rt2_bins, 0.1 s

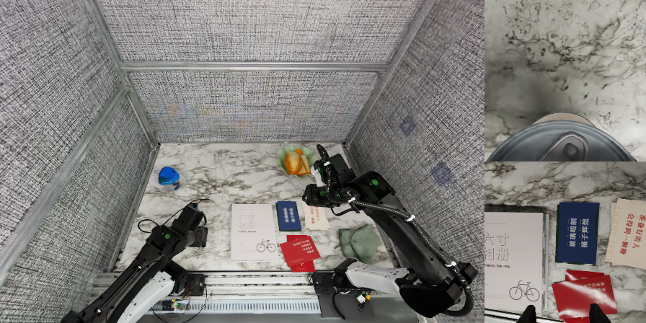R 222 -176 261, 38 22 -90, 4 -98 -22, 39. L 157 248 101, 41 -4 -91, -8 -100 1, 75. Camera -128 68 889, 64 -1 -77, -1 -100 0

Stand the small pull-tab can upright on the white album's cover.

0 128 128 128 128 128 128 146 130 118 128 128 127 119 81
